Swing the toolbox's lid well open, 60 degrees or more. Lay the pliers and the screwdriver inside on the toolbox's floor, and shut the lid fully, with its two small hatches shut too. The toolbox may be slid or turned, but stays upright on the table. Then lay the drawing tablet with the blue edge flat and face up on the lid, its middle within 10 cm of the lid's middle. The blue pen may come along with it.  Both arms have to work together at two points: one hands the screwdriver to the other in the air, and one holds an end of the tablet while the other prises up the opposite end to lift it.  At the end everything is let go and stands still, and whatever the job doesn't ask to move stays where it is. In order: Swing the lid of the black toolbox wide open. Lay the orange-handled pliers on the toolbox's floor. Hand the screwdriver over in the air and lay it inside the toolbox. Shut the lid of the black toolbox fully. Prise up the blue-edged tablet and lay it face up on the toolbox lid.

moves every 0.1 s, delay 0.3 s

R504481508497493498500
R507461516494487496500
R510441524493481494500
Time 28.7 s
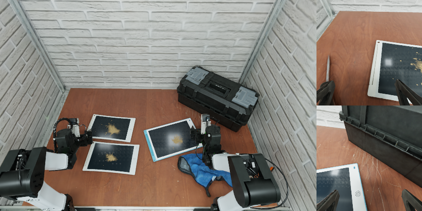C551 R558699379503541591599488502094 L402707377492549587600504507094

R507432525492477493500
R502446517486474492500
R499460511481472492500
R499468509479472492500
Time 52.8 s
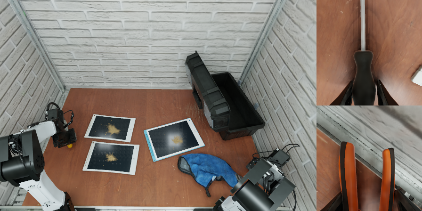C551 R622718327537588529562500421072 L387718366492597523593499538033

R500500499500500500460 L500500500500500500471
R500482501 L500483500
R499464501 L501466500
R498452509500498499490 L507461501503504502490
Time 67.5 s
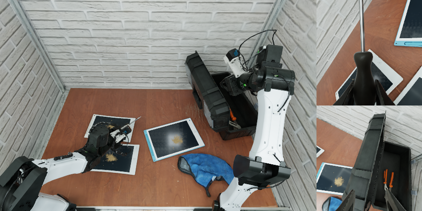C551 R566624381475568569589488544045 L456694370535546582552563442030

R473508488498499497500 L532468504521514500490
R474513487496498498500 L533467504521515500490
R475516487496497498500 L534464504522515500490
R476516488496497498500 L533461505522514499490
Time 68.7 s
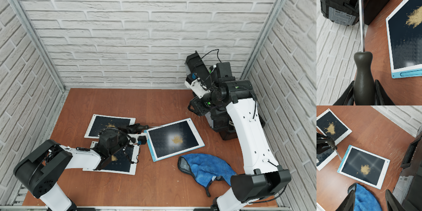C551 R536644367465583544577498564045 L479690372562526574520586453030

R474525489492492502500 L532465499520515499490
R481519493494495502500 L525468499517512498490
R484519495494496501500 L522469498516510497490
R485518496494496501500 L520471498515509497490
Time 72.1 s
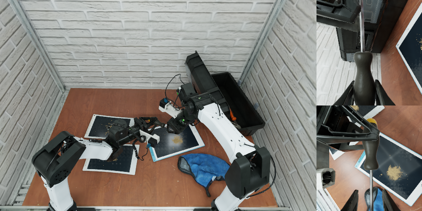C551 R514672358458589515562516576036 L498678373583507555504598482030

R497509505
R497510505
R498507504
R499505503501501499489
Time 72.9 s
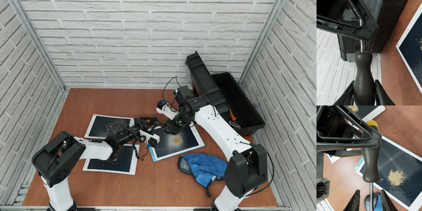C551 R512676360457589516562517576028 L498678373583507555504598482030

R502501502
R502501502
R502501501
R502501501500500499475
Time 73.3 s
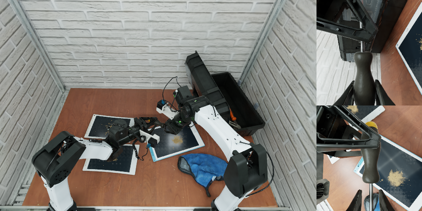C551 R512676360457589516563516576026 L498678373583507555504598482030

R501501501500500499475
R501500500500500500491
hold
hold
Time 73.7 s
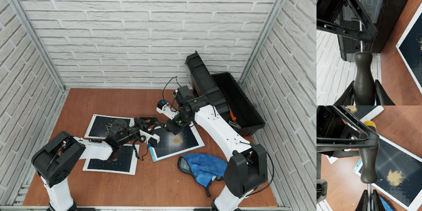C551 R512676360457589517563516576007 L498678373583507555504598482030

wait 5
L500500500500500500526
L500500500500500500526
L500500500500500500523
hold
L500502500
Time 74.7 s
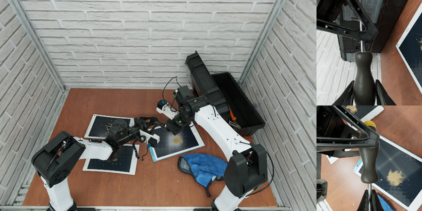C551 R512676360458589517563515576006 L498678373583507555504598482043

L500502500
L488502492
L475501483
L466500476499500500500
L474495484
L478494488496498500535
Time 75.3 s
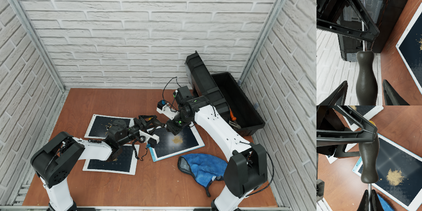C551 R512676360458589517563515576005 L497678372583508555504598481055

L480500488490496502535
R505486504502502501496 L481506489485494505518
R512473508505505502496 L484512494482492506500
R517460511507507502496 L488520498479491507500
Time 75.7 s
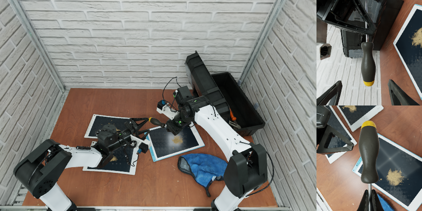C551 R512676360458589517563515576005 L488676366582508556504598481080

R515462511508506503496 L492525500481493507500
R516458509509507503496 L492522500481492506500
R519456507509507502496 L493515499482492506500
R522449509510508503496 L493509498481491505500
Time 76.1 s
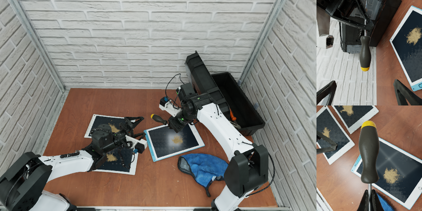C551 R515672363458588520566514574005 L483674362578516560502596471089

R518456507509507502496 L495506499485493504500
R519457506509507502496 L494509499484493504500
R521457506509508502496 L493514498482492506500
R526453509510509502496 L492512496481491506500
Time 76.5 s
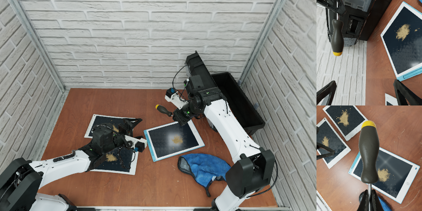C551 R520662366457586529570511570005 L481676362573529562500591458089

R520461507509507501496 L495507497485493504500
R522464506508507501496 L493508496484493504500
R525466507508507501496 L492510496483492505500
R530462511509509501496 L491509495481491506500
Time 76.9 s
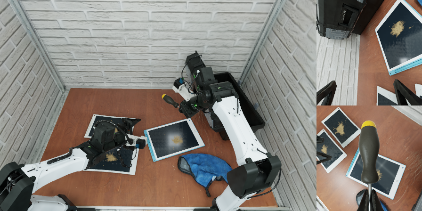C551 R526651370458582538575508566005 L479677361567540562499584446089

R534462514510509502496 L491507494481491506500
R533467515509507502496 L490508493480490506500
R533474515507506502496 L489510491480490506500
R534479516507505501496 L489512490480490507500
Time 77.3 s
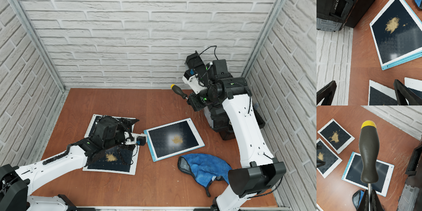C551 R534641372460578548580504559005 L477678360561551561500576435089

R534480516507505501496 L489513490479490507500
R535480516508505501496 L489513491479490507500
R536480517508504501496 L489515491478490508500
R537483518508504501496 L489518490478491508500
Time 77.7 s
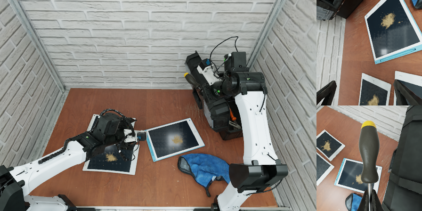C551 R546633377464574557586502551005 L475677359553563557503566425089

R538485518508503501496 L488518490478491508500
R526489513507501501496 L490516491482493507500
R526491514507501500496 L490515491482492507500
R528491516507502500496 L489514490481491507500
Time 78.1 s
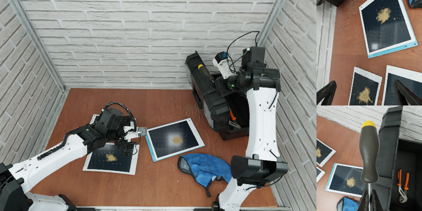C551 R559629383468570564590500544005 L473677357546573550507553416089

R532490520508503500496 L489513491480491507500
R537495524508504500496 L487513490479490508500
R536499526508504499496 L485514489477489509500
R529499524508503499496 L485514489478490508500
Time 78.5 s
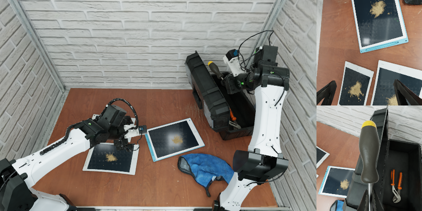C551 R568628387470568567591500540005 L471678355540582542510541410089

R527503526507503498496 L485514488477489508500
R527506528507503498496 L484514486476489508500
R524506526506503498496 L487513486478490507500
R523514528505504498496 L486513485477490507500
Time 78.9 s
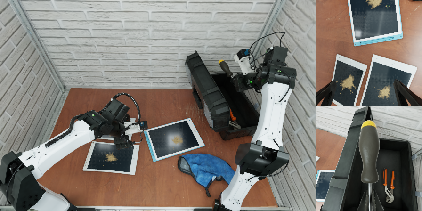C551 R580632392474567570594500534005 L469679355531590532516528405089

R521521528504504498496 L486512484476490508500
R520523527503504498496 L487511485477491507500
R521527529502505498496 L489510486482493506500
R521530530501506497496 L490510485486495504500
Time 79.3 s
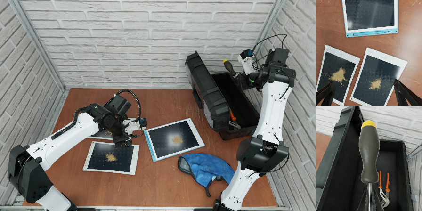C551 R586637399477566571595500531005 L467680353524595519523514404089

R520533529500506497496 L493508488490497503500
R517523523501505497496 L496506491492498502500
R515524523501505497496 L496506493493498502500
R514525524500505497496 L497506494493498502500
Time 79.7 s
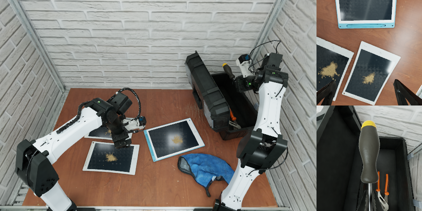C551 R589648405478568570596501529005 L465680352520598510528504404089

R515532527499506497496 L497505496494498502500
R514527523499505497496 L498504497496499501500
R512528523500505497496 L499502498
R511526524500505497496
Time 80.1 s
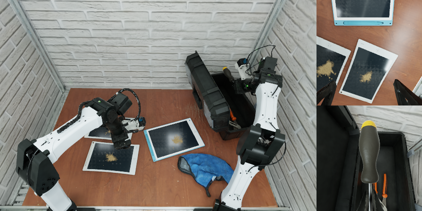C551 R593657410481571568597501526005 L464681350519598506529500404089

R511530527500505497496
R509526524500504497496
R509527524500504497496
R510522525502504496496
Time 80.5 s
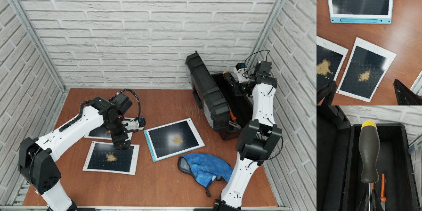C551 R596668415484574565598502522005 L464682350518598503530498405089

R511523529502504496496
R509517525503504496496
R508522524502503496496
R506525522502503497496
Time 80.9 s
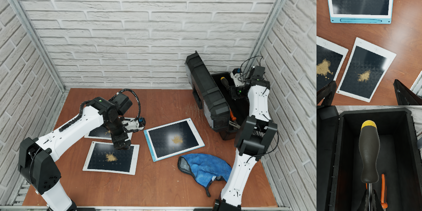C551 R598680420485578561598504519005 L464682350518598503530498405089

R506531525503503497496
R505524522503503497496
R504526521503502497496
R503527521504502497496
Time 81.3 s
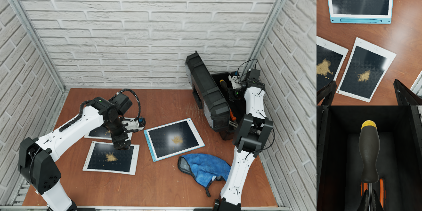C551 R600690424487579560599503517005 L464682350518598503530498405089

R503532522504502497496
R502529518503502497496
R501529516502502497496
R501525514503501497496
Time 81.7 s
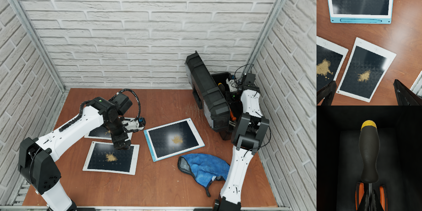C551 R600700428488579560599503516005 L464682350518598503530498405089

R501521514504501497496
R501520513503501498496
R501517512503501498496
R500514511503501498496
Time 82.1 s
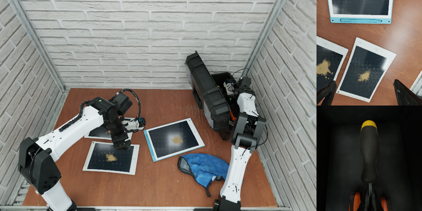C551 R600709431489579560599503515005 L464682350518598503530498405089

R500510511503501498496
R500509511503501498496
R500511510502501498496
R500512509502501498496
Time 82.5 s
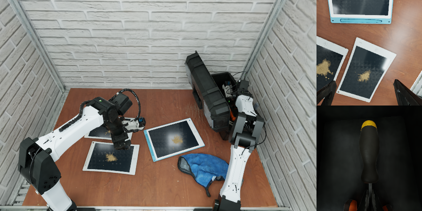C551 R600714432489579560599502515005 L464682350518598503530498405089

R500508509502501498496
R501502509503501497496
R501501509503501497496
R501501509503501498496
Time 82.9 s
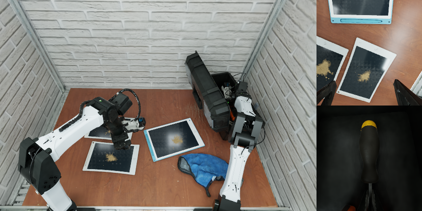C551 R600717433488580560599503515005 L464682350518598503530498405089

R501501508503501498496
R501501507502501498496
R501501506
R500501505
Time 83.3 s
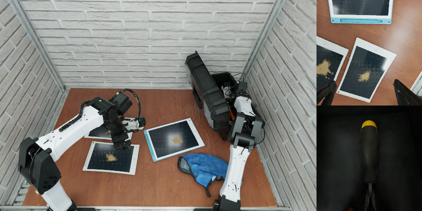C551 R600717433489579560599502515005 L464682350518598503530498405089

R500501503
hold
hold
hold
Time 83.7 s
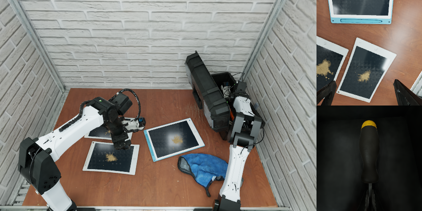C551 R600717435490578562599500515005 L464682350518598503530498405089

hold
hold
R500501498
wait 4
R500501498500500500514
R500501499500500500512
R500501498500500500509
R500501498
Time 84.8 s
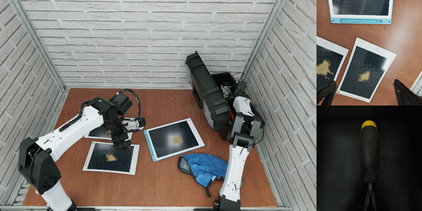C551 R600717436491578562599500515006 L464682350518598503530498405089

R500501498
R500501497
R500487493
R501472489
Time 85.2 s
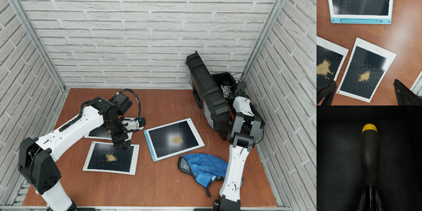C551 R600717436491577563599500515017 L464682350518598503530498405089

R501453484
R502434482
R502414484503500499540
R504424490505500498540
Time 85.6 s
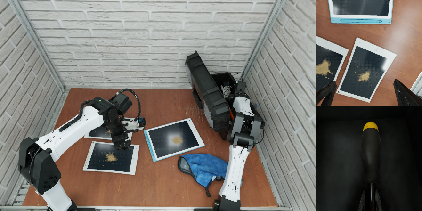C551 R599717434490579561599501515017 L464682350518598503530498405089

R506419491507500497540
R504417489509499495524
R502411486511498493515
R502423490511498493500
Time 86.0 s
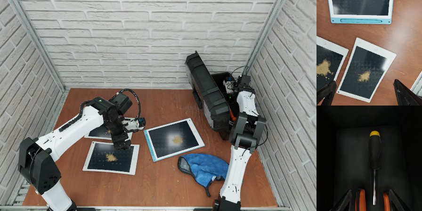C551 R598702430490580559599502515061 L464682350518598503530498405089

R501418491514498491500
R499420489513498490500
R497417486514498490500
R496409485515498489500
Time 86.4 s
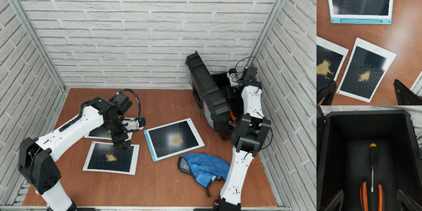C551 R598683427492576565599497516080 L464682350518598504530498405089

R497427488513498491500
R495424489513498490500
R493422488514498490500
R488416487515497488500
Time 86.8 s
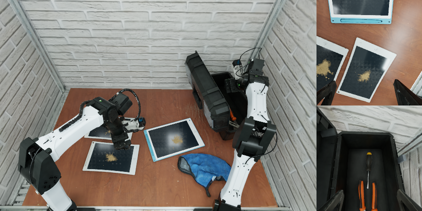C551 R598665424497570572598488516080 L464682350518598503530498405089

R489428487513497490500
R486425486514497489500
R482430484514497488500
R478432483514498486500
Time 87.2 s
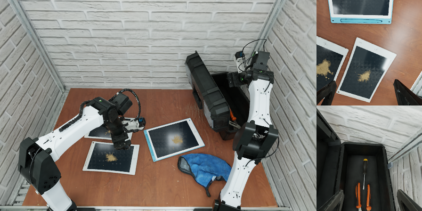C551 R597650421501564577597479516080 L464682350518598503530498405089

R471434481514497484500
R468437481515497483500
R466447483514498481500
R466454485514499481500
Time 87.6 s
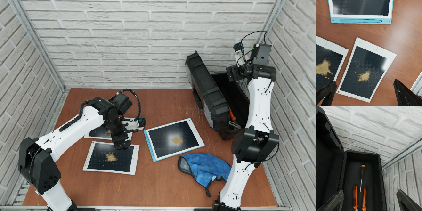C551 R591636418504557582594469517080 L464682350518598503530498405089

R479462491513500485500
R479465492513501485500
R476467492514501484500
R480469491513502486500
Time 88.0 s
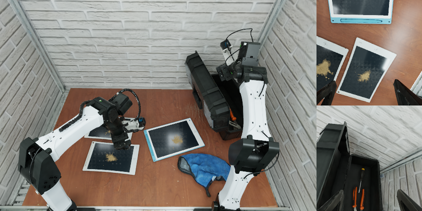C551 R577628413507551586587454520080 L464682350518598503530498405089

R472469490514500485500
R473468491515501485500
R473471490514502485500
R469474491514501486500
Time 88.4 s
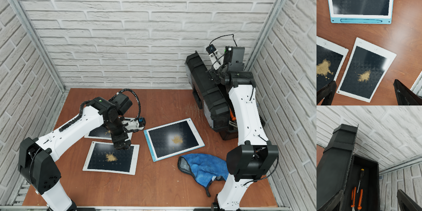C551 R567629411511548587579443521080 L464682350518598503530498405089

R470476492514502486500
R470479491514502486500
R481474493513503489500
R482475493513503489500
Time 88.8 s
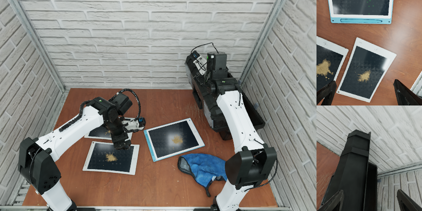C551 R555632409515543589569431522080 L464682350518598503530498405089

R480476493514504489500
R474482491513503488500
R469488491513502486500
R473490492513504486500
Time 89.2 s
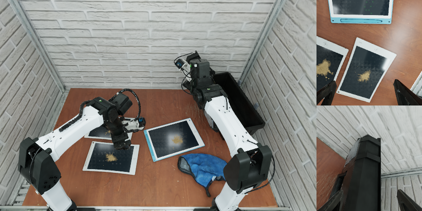C551 R545635407519539590559422521080 L464682350518598503530498405089

R483487495513505488500
R488491497513506488500
R490500500513507487500
R494500501511506490500
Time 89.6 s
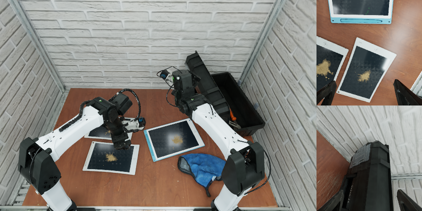C551 R533642404522533592545413521080 L464682350518598503530498405089

R497508503510506489500
R501511505510507488500
R502506504510506491500
R505511506509506491500
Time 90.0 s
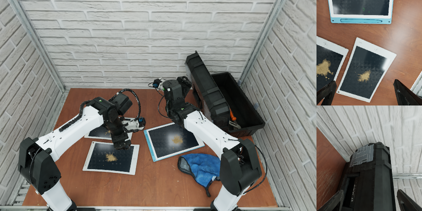C551 R528648402528525593532407515080 L464682350518598503530498405089

R509511506510506491500
R512511506511507492500
R517515507510507492500
R521515508510508492500
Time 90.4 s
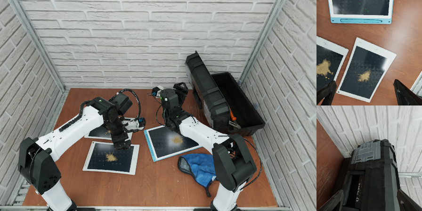C551 R529658403534519592520403512080 L464682350518598503530498405089

R525514509511508493500
R521504508511507495500
R521505507511507495500
R522506507511507495500
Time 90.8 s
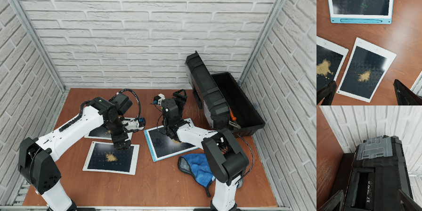C551 R532670404539513591509401510080 L464682350518598503530498405089

R525512507511507494500
R522510506509507495500
R519506505509506496500
R516498504510505497500
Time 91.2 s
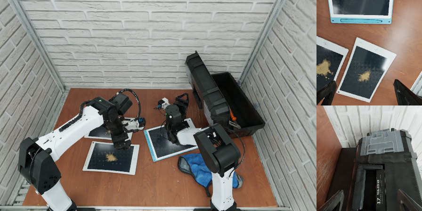C551 R538678405544506589501400506080 L464682350518598503530498405089

R515498504509505498500
R515501503508505497500
R513500503507504498500
R511498502507504499500
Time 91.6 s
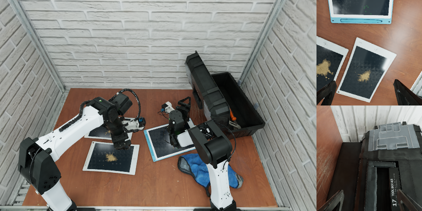C551 R543685407548501588494400504080 L464682350518598503530498405089

R511496502506503499500
R510496502506503499500
R510498503505503499500
R509500503505503499500
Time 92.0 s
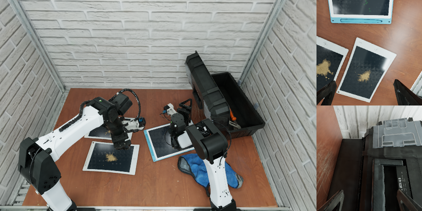C551 R546689407550497586491400502080 L464682350518598503530498405089

R508498503505503500500
R506495503505502501500
R505491503505502501500
R505490503505502502500
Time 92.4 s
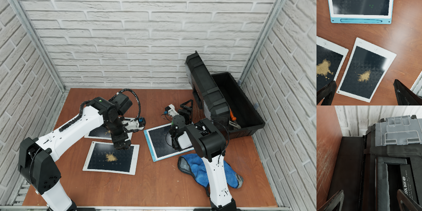C551 R547691407552496586488401502080 L464682350518598503530498405089

R505491503505502501500
R505491503505502501500
R504492503505502501500
R502494502503501501500
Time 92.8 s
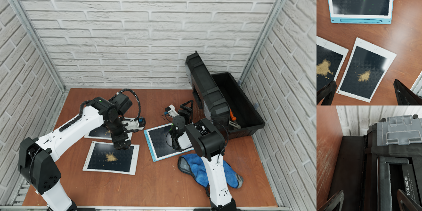C551 R548691407552495585488401502080 L464682350518598503530498405089

R500496501
hold
hold
hold
